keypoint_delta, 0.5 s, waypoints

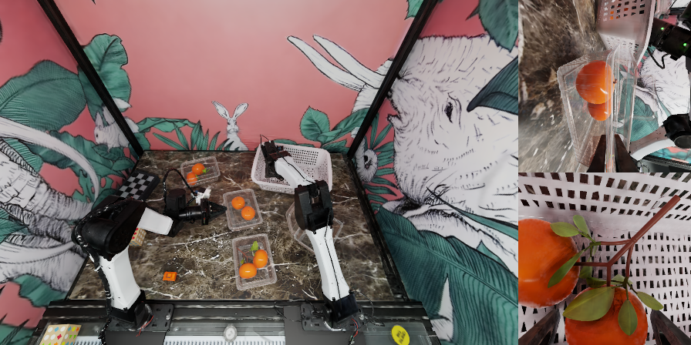R 120 756 616, 28 84 46, 96 -21 -21, 85. L -135 729 403, 94 23 27, 21 -97 9, 9. Camera 798, 1 77 64, 100 -1 0

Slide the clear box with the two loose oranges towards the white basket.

R500500500496501501504499499 L501513498505485497497518495
